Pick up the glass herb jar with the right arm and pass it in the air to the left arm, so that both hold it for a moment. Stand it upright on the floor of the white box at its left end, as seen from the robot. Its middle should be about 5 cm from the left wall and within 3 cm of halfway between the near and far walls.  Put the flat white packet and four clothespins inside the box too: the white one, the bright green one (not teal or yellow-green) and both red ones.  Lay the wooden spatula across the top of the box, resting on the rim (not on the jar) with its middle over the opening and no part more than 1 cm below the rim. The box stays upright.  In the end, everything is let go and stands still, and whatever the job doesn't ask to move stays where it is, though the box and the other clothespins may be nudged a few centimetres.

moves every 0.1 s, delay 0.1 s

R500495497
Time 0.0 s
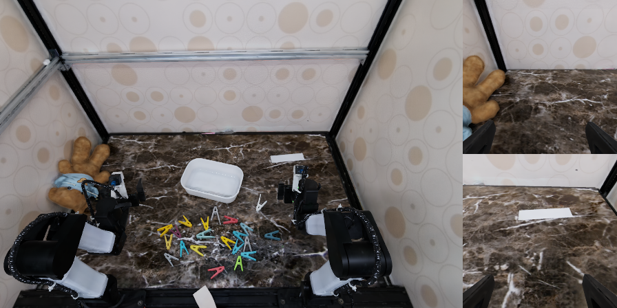C551 R559700381500545589600497502093 L400688372483512598598509516092

R501490494
R502479490499501501500
R502469487
R503473477495504501500
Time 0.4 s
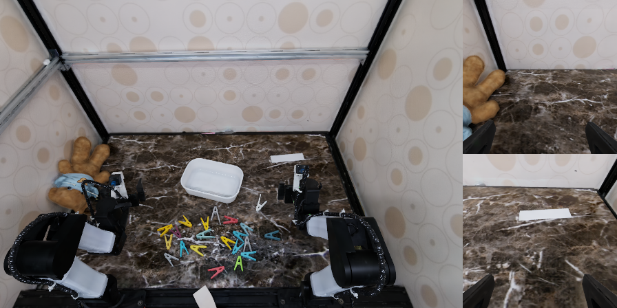C551 R559696379500546589600497502093 L400688372483512598598509516092

R504481470491506502500
R503492465487508502500
R503500466486509503500
R502505470487508502500
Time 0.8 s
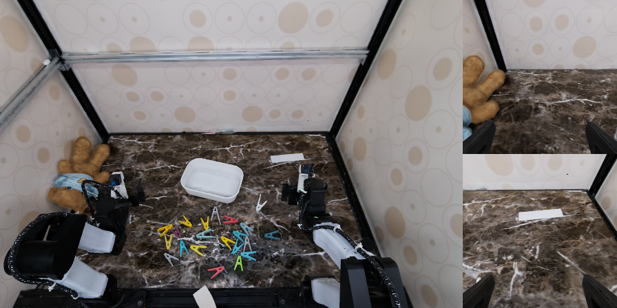C551 R560688369504551586600498497093 L400688372483512598598509516092

R503505475489508502500
R503501479491507502500
R502496483494506502500
R502493487496506501500
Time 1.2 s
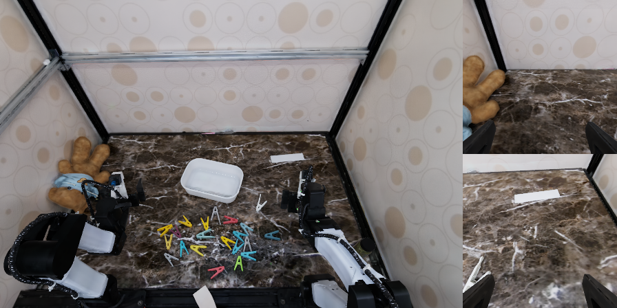C551 R560691362507560580600499492093 L400688372483512598598509516092

R502492490497505501500
R502492494498504501500
R501489495498504501500
R499485495498505501500
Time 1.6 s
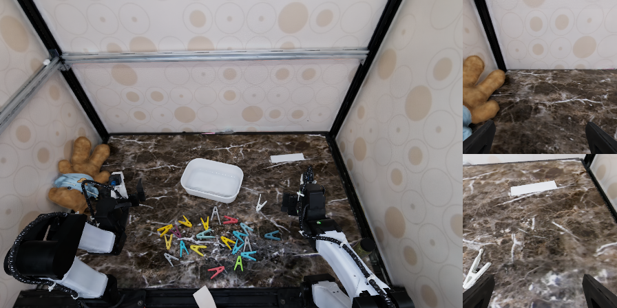C551 R561691359509564577599499489093 L400688372483512598598509516092

R499485496499504501500
R501487498501504501500
R503492498501503501500
R502492500
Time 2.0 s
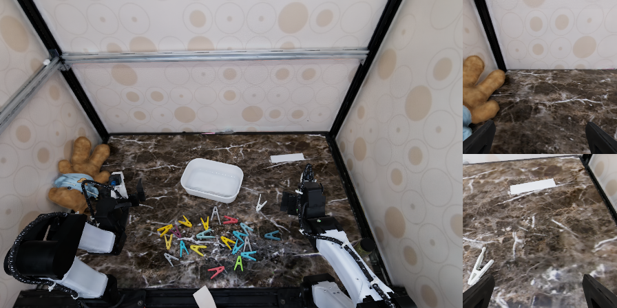C551 R560690358510565575599499487093 L400688372483512598598509516092

R501491501
R501491502
R501491502
R501493502
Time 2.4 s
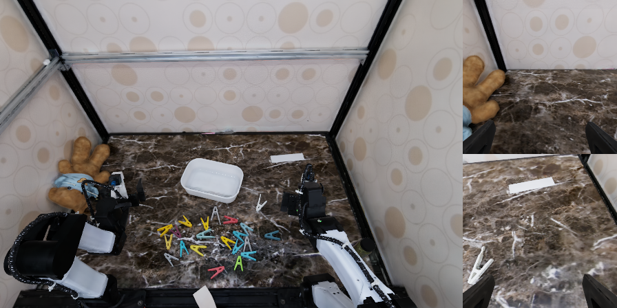C551 R560689358511565575599500486093 L400688372483512598598509516092

R500496501
hold
hold
hold
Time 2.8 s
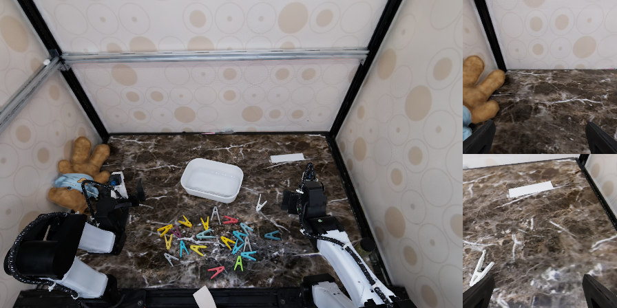C551 R561688358511564576599500485093 L400688372483512598598509516092

R506502492500506500500
R513504484500512500500
R516506476500518500500
R518512470499523500500
R519520467496526500495
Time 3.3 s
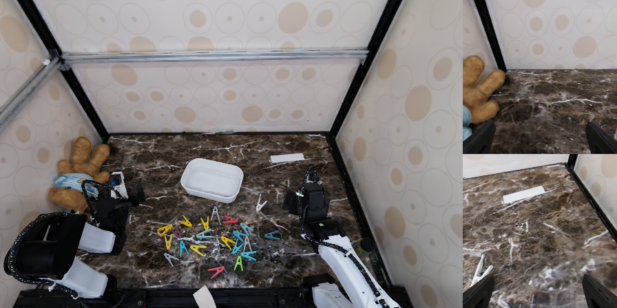C551 R562685355518561577597502475093 L400688372483512598598509516092

R522522466495528500495
R524520466496530499500
R525518465497530498500
R526516466497531498500
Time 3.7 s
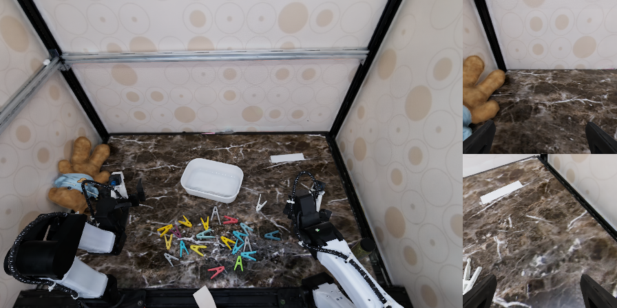C551 R566687348534562570589503454089 L400688372483512598598509516092

R528515466497531498500
R528512468498531497500
R527507470499530497500
R527505471500530497500
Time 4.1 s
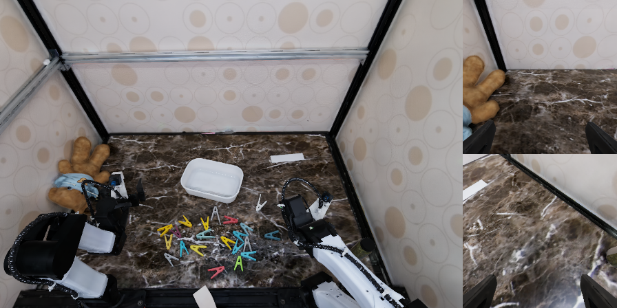C551 R571691340552564557573502431089 L400688372483512598598509516092

R527504471500530496500
R528504471499529496500
R529504471499529496500
R529503471499528495500
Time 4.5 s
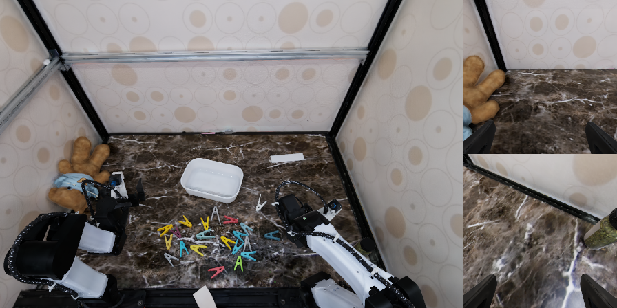C551 R578693333566564539548503413089 L400688372483512598598509516092

R530503471498528495500
R529502472497527495500
R526501473497524495500
R521500477496519495500
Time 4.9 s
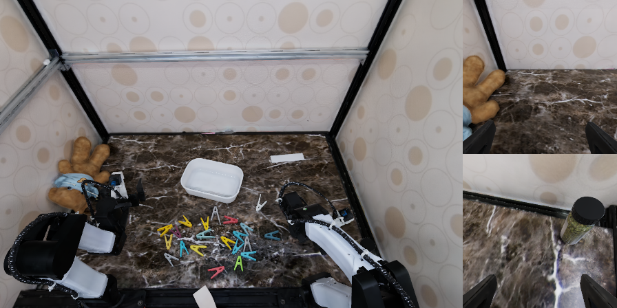C551 R585694327575563520522504403089 L400688372483512598598509516092

R518500478496515495500
R517500480495513495500
R515500481494511495500
R514500482493510495500
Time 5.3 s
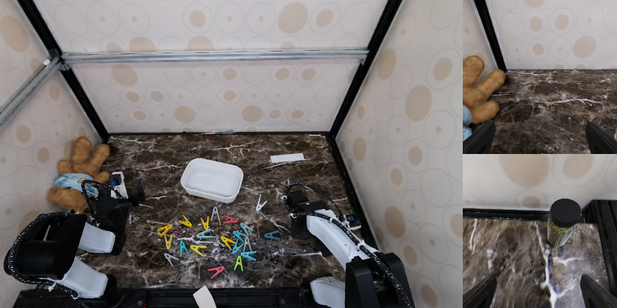C551 R589694324577563510508506400089 L400688372483512598598509516092

R512499484493508496500
R512499484494508496500
R512499484493508496500
R511500484493507496500
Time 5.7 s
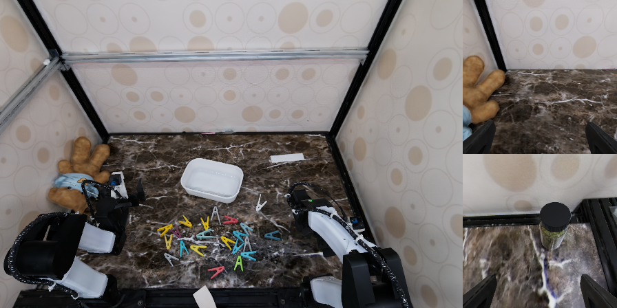C551 R591694322578563504499507400089 L400688372483512598598509516092

R509500486492505496500
R507499487492502496500
R506499488492501497500
R505498488492501497500
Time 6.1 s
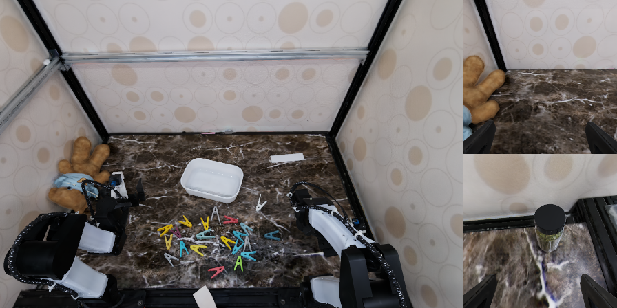C551 R592695322578563501496506400089 L400688372483512598598509516092

R505498488492501497500
R505498488492500497500
R505499489493500497500
R504499492495500497500
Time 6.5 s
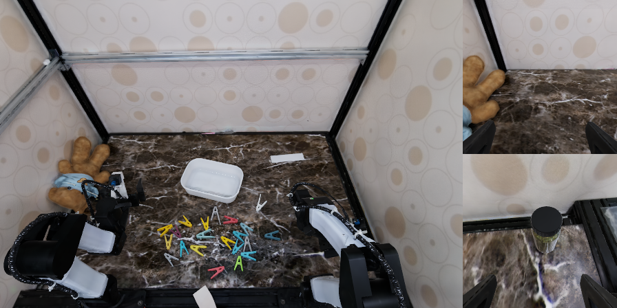C551 R593694321579562499495504400089 L400688372483512598598509516092

R502501494496500498500
R501502496
R500502497
R500502498
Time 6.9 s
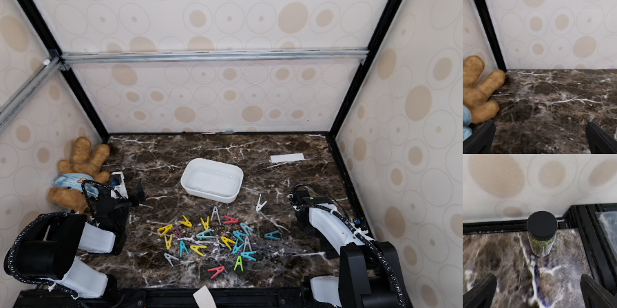C551 R593694319580560496495500400089 L400688372483512598598509516092

R500502498
hold
hold
hold
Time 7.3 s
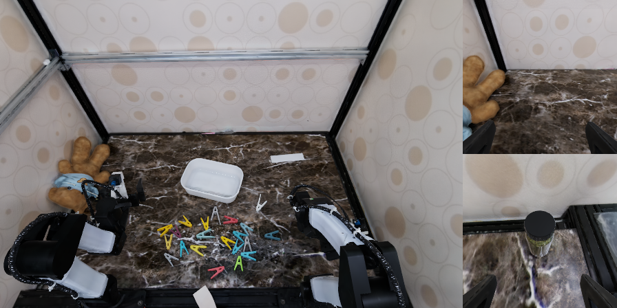C551 R593694319580560496495499400089 L400688372483512598598509516092

hold
R507506505501500497500
R515512508501500495500
R521518509500500492500
R523519510501498491500
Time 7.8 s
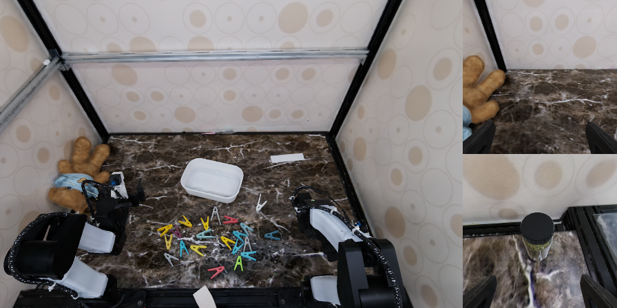C551 R597698318582557492493497400089 L400688372483512598598509516092

R523518512502497490500
R523516513503497490500
R523515515504497490500
R523514516504497490500
